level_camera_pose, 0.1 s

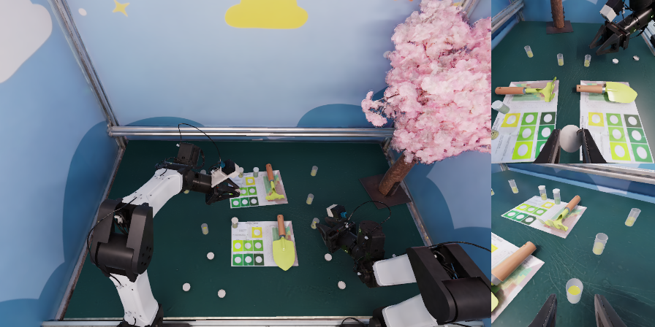R 268 831 447, -46 40 79, 86 -1 51, 37. L -21 728 502, 88 47 8, 10 -1 -100, 22. Camera 895, 1 76 65, 100 -1 0
R567708362454540579586499551037 L495682376588547508510499400022

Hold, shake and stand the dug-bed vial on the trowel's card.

R565712366454535582587497550038 L495682376588547508510499400008
